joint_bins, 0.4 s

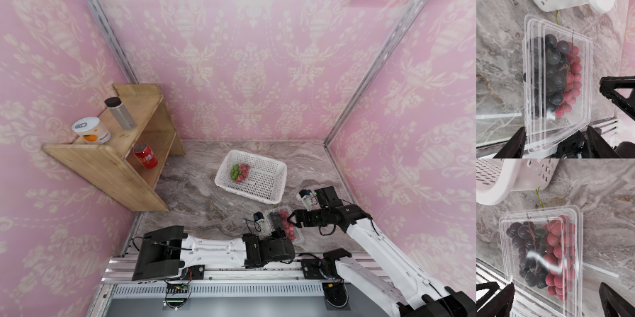R joints 13 55 37 -53 -24 9, 170 -197 96, 19 46 -87, 17 -89 -43, 87. L joints -85 96 58 -16 -24 -97, 104 -95 98, 47 -50 -72, 17 -75 63, 62. Camera -53 66 798, 63 0 -77, 0 -100 0

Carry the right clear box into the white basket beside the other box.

127 127 127 129 127 128 237 128 128 128 128 128 128 170
